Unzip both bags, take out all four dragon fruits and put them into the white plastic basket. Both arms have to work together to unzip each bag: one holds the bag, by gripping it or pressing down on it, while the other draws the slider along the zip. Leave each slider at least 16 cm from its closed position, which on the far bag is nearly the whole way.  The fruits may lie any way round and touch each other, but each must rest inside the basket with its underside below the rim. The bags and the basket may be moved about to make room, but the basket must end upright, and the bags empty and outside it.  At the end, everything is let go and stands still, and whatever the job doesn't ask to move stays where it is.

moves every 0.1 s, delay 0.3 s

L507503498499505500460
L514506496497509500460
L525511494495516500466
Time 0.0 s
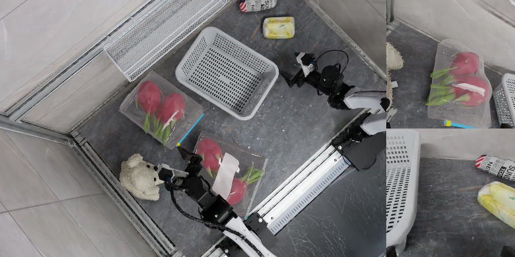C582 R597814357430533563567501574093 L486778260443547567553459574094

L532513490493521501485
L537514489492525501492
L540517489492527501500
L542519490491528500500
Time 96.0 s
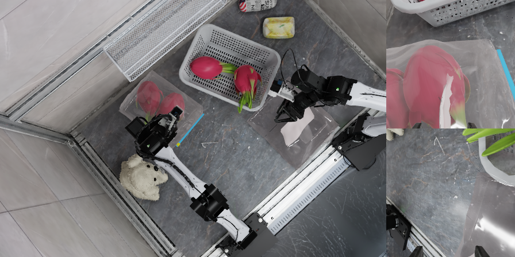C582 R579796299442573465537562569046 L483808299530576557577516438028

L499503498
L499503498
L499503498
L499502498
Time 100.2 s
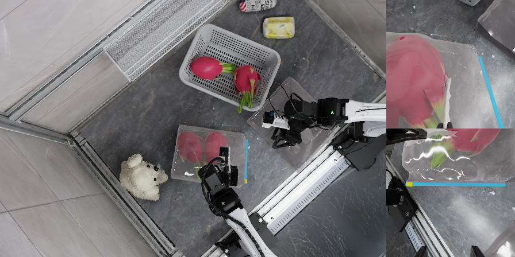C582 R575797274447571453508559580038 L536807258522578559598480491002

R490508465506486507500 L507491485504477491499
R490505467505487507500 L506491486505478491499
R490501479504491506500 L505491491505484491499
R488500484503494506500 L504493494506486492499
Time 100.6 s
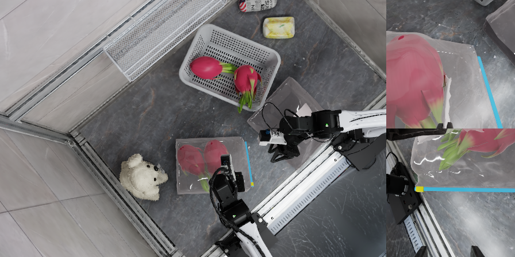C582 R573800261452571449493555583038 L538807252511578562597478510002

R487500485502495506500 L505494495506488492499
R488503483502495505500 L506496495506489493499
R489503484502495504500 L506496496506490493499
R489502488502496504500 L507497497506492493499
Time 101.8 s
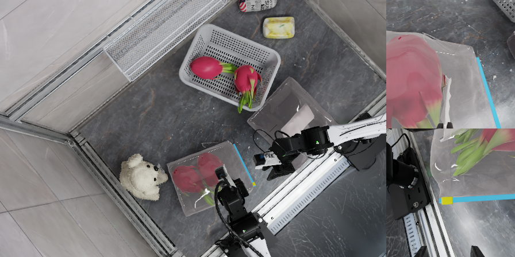C582 R569804246456571445474549583038 L536807246493576564589476538002

R494499498 L512499500505502494499
R494500498 L512499500505502494499
R496500498 L511500501504502494499
R498500498 L510500502503502494499
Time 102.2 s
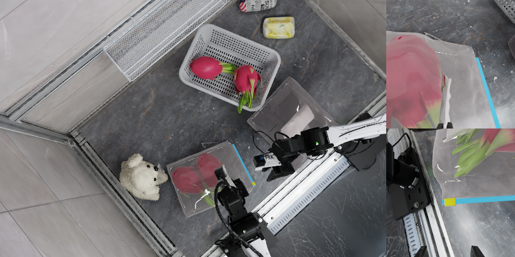C582 R569804246456571444473549583038 L536807245492576564589476540002

L510500502503503494499
L510500502503503495499
L511500502502503495499
L511500502502503495499
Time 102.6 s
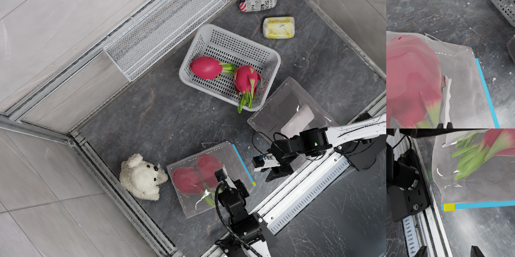C582 R568804245455570445472548583038 L536807245491575566588475540002

L510500501502503495499
L510500502502503496499
L510499502503504496499
L509499501502503496499
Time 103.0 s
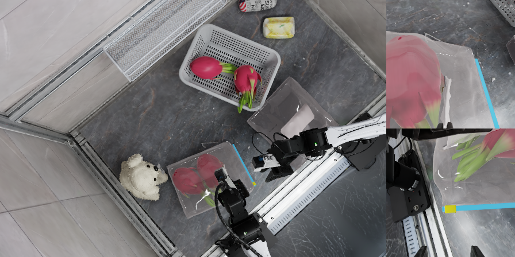C582 R568804245455570444472548583038 L536807245492575566588474541002

L507499501502503497499
L505499501501503497499
L504499501502502498499
L504499501
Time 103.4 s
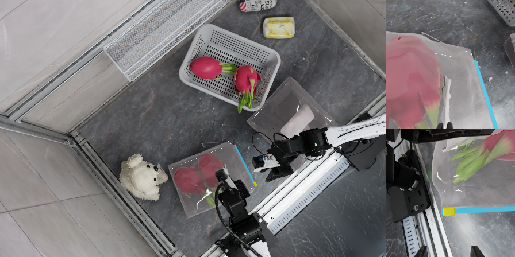C582 R568804245455570444472548583038 L537807245493574567588472540002

L504499501
L502499501
hold
hold
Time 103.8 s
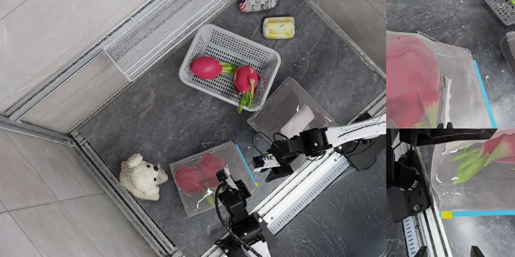C582 R568804245455570444472548583038 L538807245496574567588470538002

hold
R496506494
R492512489500499499500
R492512489
R491510490
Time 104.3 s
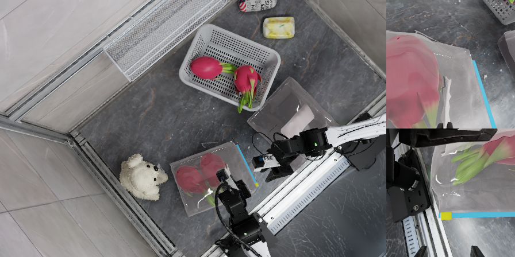C582 R568804245455570445472548583038 L539807245497574568588470537002

R491506492
R490504491499500502500
R491505492
R493505494
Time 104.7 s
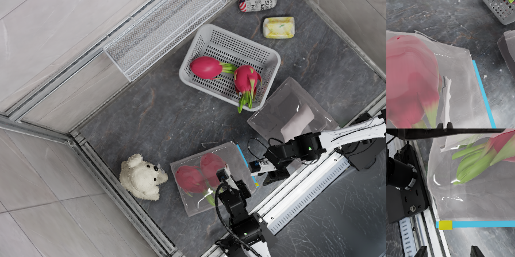C582 R566809241458571444471547583038 L539807245497574568588470537002

R493504495
R494503494
R494504494
R494503495
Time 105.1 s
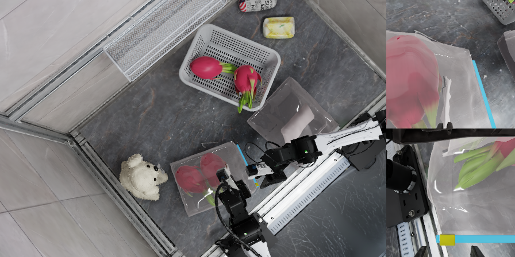C582 R564811239458571444469547583038 L539807245497574568588470537002

R495501497
R496499499
R498498500
R498498500
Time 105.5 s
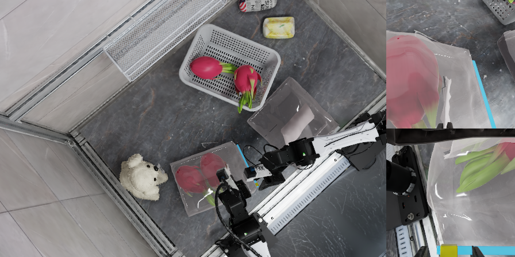C582 R563813237458571444469547583038 L539807245497574568588470537002

hold
R499499500499500500462
R499499500499500500462
R500499500499500500485
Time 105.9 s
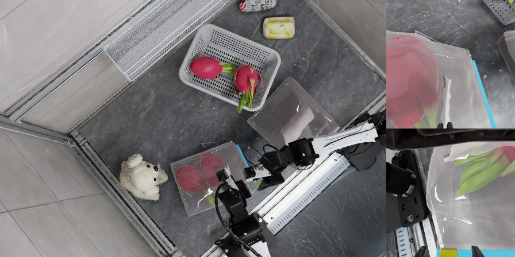C582 R562812237457571444469547583038 L539807245497574568588470537002

R500500500499500500488
R500500500499500500488
R500500500500500500488
hold
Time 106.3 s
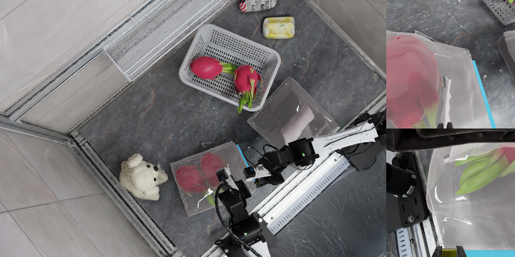C582 R562812237457571444470547583013 L539807245497574568588470537002

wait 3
R498502504500500500507
R497504508
R493511519
R489518529
R488521533
R487523536
R486523537
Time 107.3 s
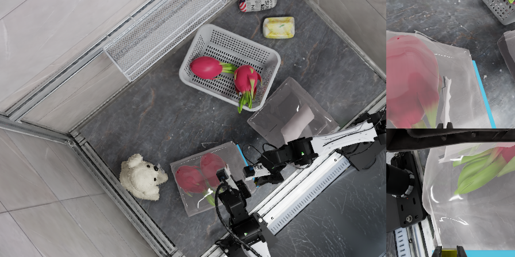C582 R561813239457571443470548582013 L539807245497574568588470537002

R486524538
R485525539
R485524538
R486523535
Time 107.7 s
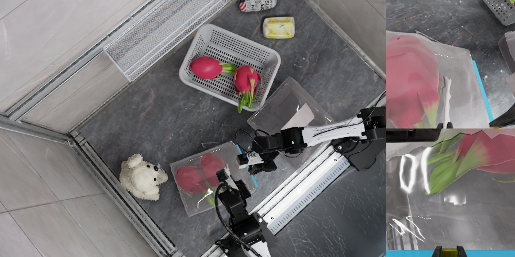C582 R558819248458570443470548582013 L539807245496574568588470538002

R490517525
R492515520
R493513517
R493513516
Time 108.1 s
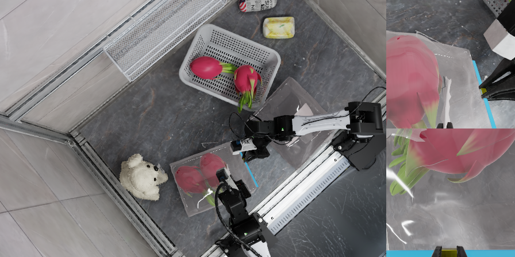C582 R553826262457570443470549582013 L539807245496574568588470538002

R494512515
R495510512
R496509509
R496508508
